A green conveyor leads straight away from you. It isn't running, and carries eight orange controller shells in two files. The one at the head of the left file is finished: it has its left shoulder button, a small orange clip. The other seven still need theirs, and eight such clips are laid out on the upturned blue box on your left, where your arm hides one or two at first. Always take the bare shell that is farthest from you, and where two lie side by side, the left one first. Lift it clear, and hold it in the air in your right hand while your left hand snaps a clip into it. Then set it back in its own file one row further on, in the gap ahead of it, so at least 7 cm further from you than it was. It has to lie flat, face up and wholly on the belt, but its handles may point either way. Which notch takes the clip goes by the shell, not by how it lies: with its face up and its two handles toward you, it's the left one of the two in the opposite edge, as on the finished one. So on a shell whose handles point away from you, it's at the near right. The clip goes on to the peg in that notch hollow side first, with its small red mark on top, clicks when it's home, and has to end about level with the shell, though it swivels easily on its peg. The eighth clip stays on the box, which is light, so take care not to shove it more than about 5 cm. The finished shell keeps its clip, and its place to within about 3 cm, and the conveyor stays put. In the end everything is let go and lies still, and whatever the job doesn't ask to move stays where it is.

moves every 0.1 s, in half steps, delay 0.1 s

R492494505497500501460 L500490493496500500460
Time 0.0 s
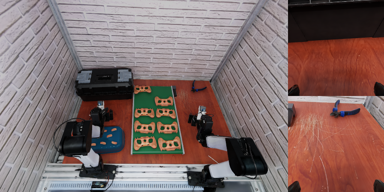C552 R605703372520543588598487484093 L438711380492550586600503507093

R484490511496498502460 L500480488491502499460
R463472527493496503460 L499456471479502499470
R444448543492494505475 L498432461469504500491
R418434553490494505485 L503428434453506500500
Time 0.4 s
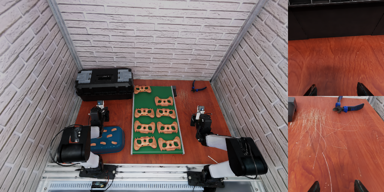C552 R602703373518547586598487487039 L438707378493553584600504507047

R409438550483496508500 L510446403436508498500
R396462537476496509500 L522490364420508496500
R391488525470496507500 L530520336412508495500
R385514512466498505500 L537534319408510493500
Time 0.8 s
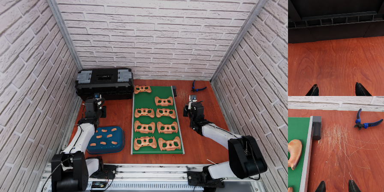C552 R585691383509550586599491494030 L438690370494567574600505504045

R382524506465498504500 L539528313412510495500
R382516506466498505500 L539514316416510496500
R383508508471500506500 L539504316419508498500
R383504508471500506500 L533498330427506498500
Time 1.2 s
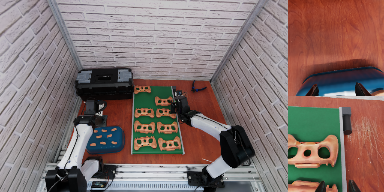C552 R560693387501565576600495503030 L445692344500592540600502496045

R381506507472498504500 L526496342433502499500
R395510504475498503500 L514496373448498501500
R408510501475498503500 L509494400460498501500
R437512497478500501500 L502492436476496502500
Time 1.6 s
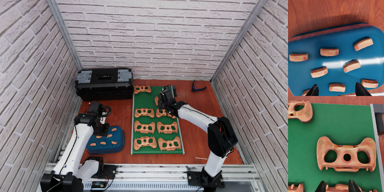C552 R541693390497573568600498507030 L449692326502599515600499493045

R454508495483500501500 L499490460485496502500
R476506493488502500500 L499490474492498502500
R486504492493502500500 L498490480495498501500
R491500495 L498490485
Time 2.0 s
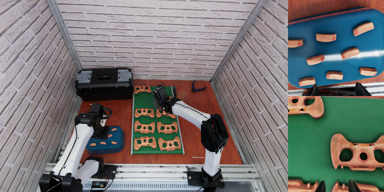C552 R536694390496577564600499507030 L450691324502599511600499493045

R490498497 L498490485
R489496498 L497492489
R488496500 L498496492
R490496501 L499498495
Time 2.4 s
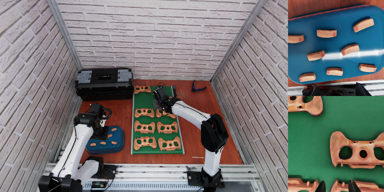C552 R536694389497577563600499507030 L449690322501600509600499494045

R495498501
hold
hold
hold
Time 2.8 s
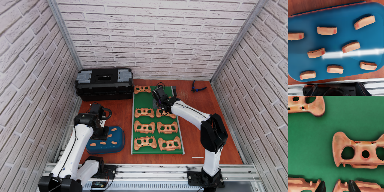C552 R535694389496578563600499507030 L449690321501600508600499494045

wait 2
R499502506 L505504510498496499500
R500506512504500500500 L511506516497494498500
R498516522509500501500 L522514537494484494500
R499522532513500501500 L532522552491474492500
R502528539516500500500 L544530571488464488500
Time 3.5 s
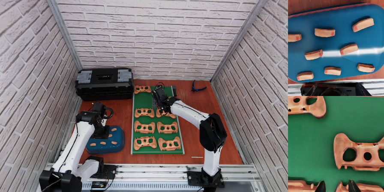C552 R533695391495576565600501507030 L451691324501600504600499499045

R507534542517502499500 L552534581489456487500
R510528537515502498500 L551532578490454485500
R513520533514502499500 L546530567490454485500
R515510525513502498500 L535522550494464487500
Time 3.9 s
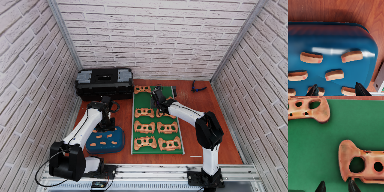C552 R532699395494573568600501508030 L457696334504600498599496516045

R515504518509502496500 L527518533496472488500
R516504512507502497500 L519512519498482492500
R516508508505502496500 L513508510497490493500
R517508506503502495500 L509508505498494496500
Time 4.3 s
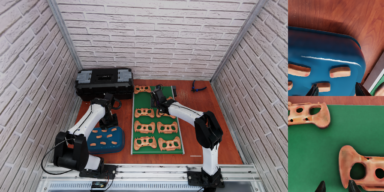C552 R532699397493570571600503507030 L460698339508600498595493529045

R518510504503502495500 L508508502
R517508503 L506508501
R510504503 L506508501
R503498502 L504508500
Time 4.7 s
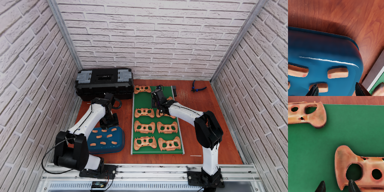C552 R534701397495570571600500507030 L461698340509600498595492531045

L503506499
hold
hold
hold
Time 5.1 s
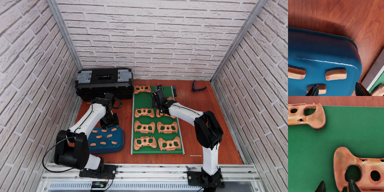C552 R534700398495569572600500507030 L462698340510599497595492531045

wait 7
R501504503 L498506499
R502510508 L500510500
R502522515 L502516501500502500500
R504532521 L502520504
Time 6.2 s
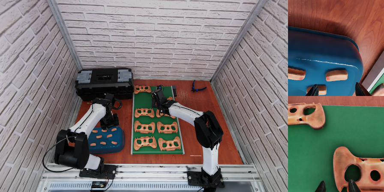C552 R534701398495569572600500506030 L461700340509599496595492531045

R503540523 L501518505
R500530516 L503512507
R493522515 L503510507
R492516514499496502500 L501510505
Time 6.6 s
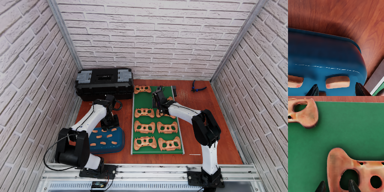C552 R536705400497570572600499505030 L462702340509599496595492531045

R492520514 L501512503
R492522514 L501512503
R491514515 L502508504
R488508516 L502508504
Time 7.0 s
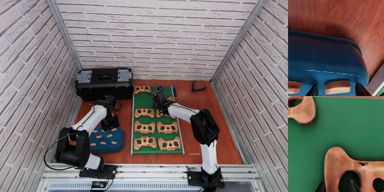C552 R537709401498571571600498505030 L462704340509599496595492531045

R486508515 L502508504
R487508513 L501506503
R487506511 L501504503
R488506509
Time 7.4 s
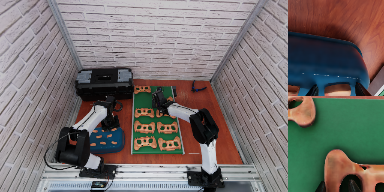C552 R536709402497570572600499505030 L462705340510599496595492531045

R489506507
R489506507
R489504507
R491504506
R495502501
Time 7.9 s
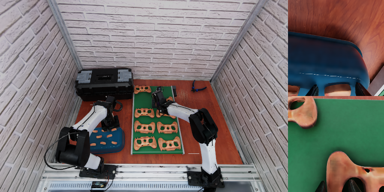C552 R535709403496570572600499506030 L462705340510599496595492531045

hold
hold
hold
R500502500500500500470 L500502500500502500460
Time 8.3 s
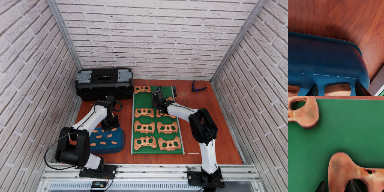C552 R535710403495570571600500507030 L462705340510599496595492531045

R500502500500500500470 L500502500500502500460
R501502498500502500488 L501500498498502499472
R503502499501502498488 L501500498498502499472
R503502499501502498488 L501500498498502499472
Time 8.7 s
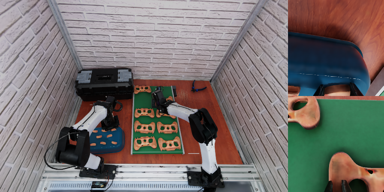C552 R535709403495570571600500507013 L462705340509600496595492530030

R504494500 L500496500
R504484500 L500494500
R503464495499500497490 L502484501
R500442488499498497490 L503476502501502498490
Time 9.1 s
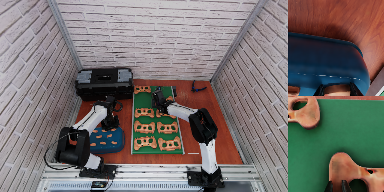C552 R535709403495570571600500507013 L462705340509600496595492530030

R495418466499488495490 L506462501501506498490
R489394444501478491490 L508450498504512498490
R472378411502462489490 L515438495505520496490
R461382383503450488490 L516432489505526496490
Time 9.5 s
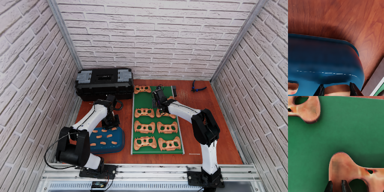C552 R535702397494573568599496514013 L463702341510599497596491525030

R456410361498442485490 L523426486507534492490
R457438352495440481490 L527422483510540492490
R460458350495438478490 L530424481511544490490
R462468346495438478490 L534426479511548490490
